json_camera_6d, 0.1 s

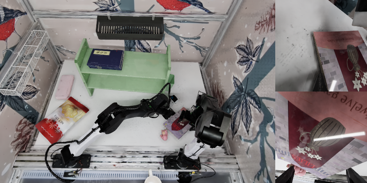R 288 208 985, -34 63 70, 84 53 -7, 81. L 238 144 1063, 80 26 54, 37 49 -79, 0. Camera 978, 2 -55 -84
{"right": {"position": [0.288, 0.208, 0.985], "rotation": [0.415, -0.565, 0.713, 0.843, 0.534, -0.068], "gripper": 0.081}, "left": {"position": [0.238, 0.144, 1.063], "rotation": [0.470, -0.832, -0.295, 0.372, 0.489, -0.789], "gripper": 0.000}}

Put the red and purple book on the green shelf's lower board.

{"right": {"position": [0.292, 0.196, 1.002], "rotation": [0.460, -0.672, 0.580, 0.851, 0.520, -0.073], "gripper": 0.082}, "left": {"position": [0.227, 0.172, 1.079], "rotation": [0.533, -0.815, -0.227, 0.386, 0.472, -0.793], "gripper": 0.000}}
